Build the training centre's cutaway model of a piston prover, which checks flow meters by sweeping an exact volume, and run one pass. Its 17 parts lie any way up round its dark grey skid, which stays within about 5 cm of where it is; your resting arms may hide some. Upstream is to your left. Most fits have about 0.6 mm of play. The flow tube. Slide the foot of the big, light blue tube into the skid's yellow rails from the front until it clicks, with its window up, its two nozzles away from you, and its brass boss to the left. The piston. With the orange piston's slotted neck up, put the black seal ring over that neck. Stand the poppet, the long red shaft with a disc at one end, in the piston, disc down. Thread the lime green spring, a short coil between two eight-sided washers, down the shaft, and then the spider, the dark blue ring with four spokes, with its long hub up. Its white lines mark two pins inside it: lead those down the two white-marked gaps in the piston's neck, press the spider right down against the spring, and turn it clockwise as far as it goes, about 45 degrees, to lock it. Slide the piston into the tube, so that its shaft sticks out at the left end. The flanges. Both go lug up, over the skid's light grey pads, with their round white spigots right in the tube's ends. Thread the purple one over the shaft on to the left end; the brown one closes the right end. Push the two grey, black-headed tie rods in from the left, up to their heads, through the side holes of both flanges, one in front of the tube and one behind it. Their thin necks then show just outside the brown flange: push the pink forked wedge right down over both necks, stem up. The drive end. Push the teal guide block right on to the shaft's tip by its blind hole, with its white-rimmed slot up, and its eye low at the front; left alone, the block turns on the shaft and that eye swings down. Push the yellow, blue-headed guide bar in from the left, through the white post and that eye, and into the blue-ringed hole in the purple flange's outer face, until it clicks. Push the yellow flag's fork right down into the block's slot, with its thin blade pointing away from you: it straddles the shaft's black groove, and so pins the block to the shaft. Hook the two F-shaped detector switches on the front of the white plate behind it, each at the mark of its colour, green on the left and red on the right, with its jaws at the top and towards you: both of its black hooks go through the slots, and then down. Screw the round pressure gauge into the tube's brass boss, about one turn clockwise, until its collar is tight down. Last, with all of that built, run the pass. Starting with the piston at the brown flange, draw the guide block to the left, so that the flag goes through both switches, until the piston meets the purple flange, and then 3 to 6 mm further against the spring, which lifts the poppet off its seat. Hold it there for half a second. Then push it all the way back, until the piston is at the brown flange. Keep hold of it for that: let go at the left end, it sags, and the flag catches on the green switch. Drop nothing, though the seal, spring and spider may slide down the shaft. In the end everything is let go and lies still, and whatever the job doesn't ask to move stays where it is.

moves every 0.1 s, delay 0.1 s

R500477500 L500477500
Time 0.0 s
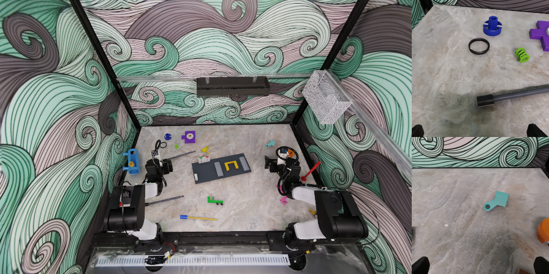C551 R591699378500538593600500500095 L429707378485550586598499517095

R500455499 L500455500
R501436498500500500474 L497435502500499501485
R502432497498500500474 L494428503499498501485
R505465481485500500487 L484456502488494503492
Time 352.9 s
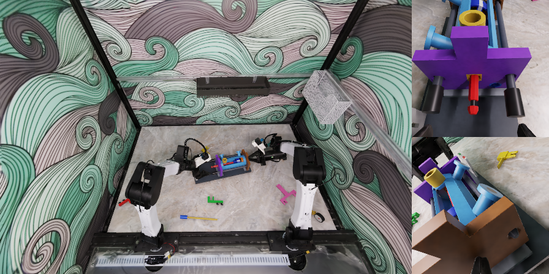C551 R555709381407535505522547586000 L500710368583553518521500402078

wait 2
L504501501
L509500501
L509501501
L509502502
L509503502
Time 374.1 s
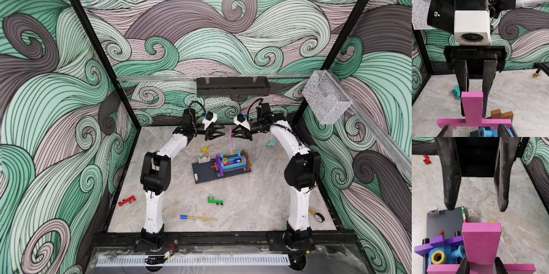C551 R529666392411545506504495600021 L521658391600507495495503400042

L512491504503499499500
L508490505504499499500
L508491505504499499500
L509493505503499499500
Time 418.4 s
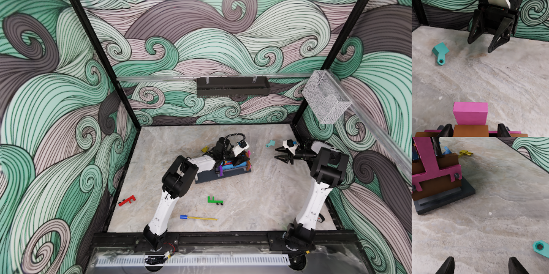C551 R597707388412536531533497595049 L555699379593533518521496402042

L502480500504500496500
L502480500504500496500
L502481500504500496500
L502481500504500496500
L502481501504500497500
L502482501504501497500
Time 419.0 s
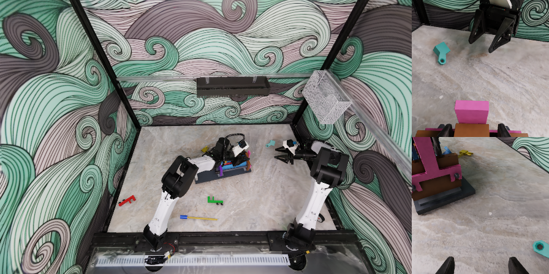C551 R597707388412536531533497595049 L555699379593533519522496403042

L502483501504501497500
L502487501504501497500
L503491500503501498500
L502495500
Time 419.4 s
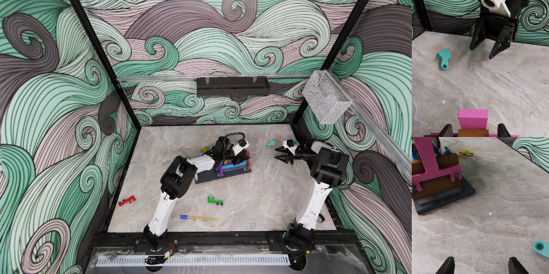C551 R597707388412536531533497595049 L555695380593530520522498402042

L501498500
L501498501
L501498500
L501498500
L501498500
L501498500
L501498500
hold
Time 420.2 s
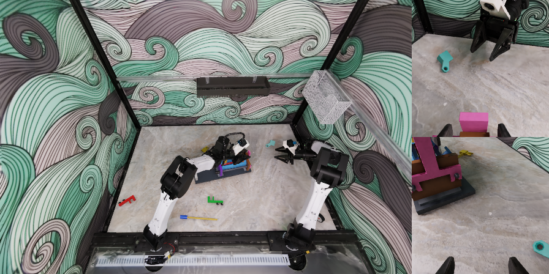C551 R597707388412536531533497595049 L555694380593529520522498402042

hold
hold
hold
R500500504498507499500 L500490500
R499501508496515498500 L500478500
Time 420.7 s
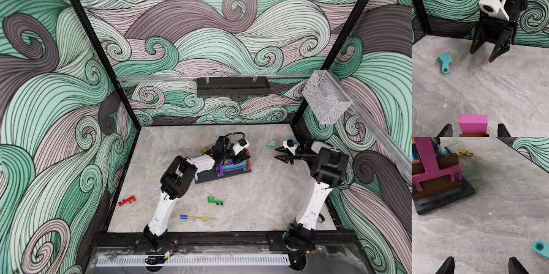C551 R597707388412536532533498594049 L555694380594529520521499402042

R501498513495522497500 L499468499499500500509
R505490524498525494500 L497464497498499501509
R511488532499527493500 L486476495493493505505
R513491533498529493500 L475492493487487509500
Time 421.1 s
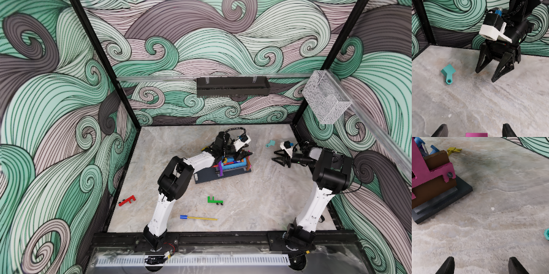C551 R594709386419540542549508587049 L556683380594527521521501402051

R514493532497530493500 L466507492482481513500
R514492531497531493500 L461519493479478515500
R516488532498531493500 L460525494477476516500
R516486531499531493500 L458527495477475516500
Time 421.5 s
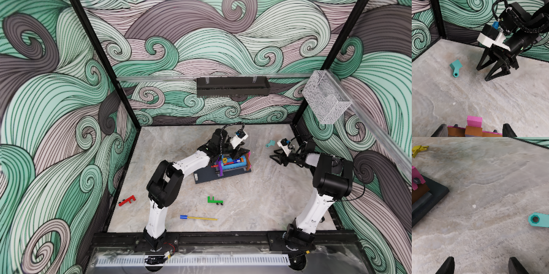C551 R594710390433549556569513571049 L548675377589534530534494406051

R517486529499532493500 L457527494477475516500
R516486527499532493500 L456526493477474517500
R516485525499532494500 L455525492477474517500
R517484525499533494500 L454526491477474517500
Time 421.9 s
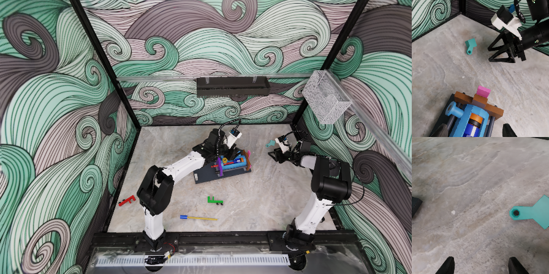C551 R594711395452558565585515550049 L538675376577549541554484417051

R518484524499533494500 L451525492478474517500
R519484523499533493500 L450522493478474517500
R519484522500533493500 L451517492479474516500
R519481523500533493500 L452513491480474516500
